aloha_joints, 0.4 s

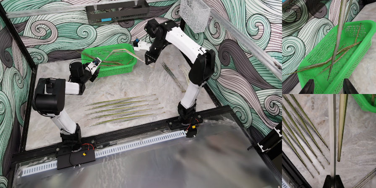R joints 23 85 95 -82 -12 -27, 263 -150 262, 21 31 -93, 80 -60 -1, 6. L joints -17 84 34 38 15 37, 394 132 188, 82 -53 -20, -55 -63 -55, 41. Camera -509 94 929, 63 -17 -75, -26 -97 0
[-0.298, 1.469, 0.594, 0.661, 0.260, 0.652, 0.45, 0.404, 1.486, 1.657, -1.423, -0.201, -0.477, 0.06]

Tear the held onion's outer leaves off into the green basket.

[-0.385, 1.465, 0.635, 0.655, 0.165, 0.623, 0.46, 0.408, 1.466, 1.672, -1.417, -0.206, -0.448, 0.04]
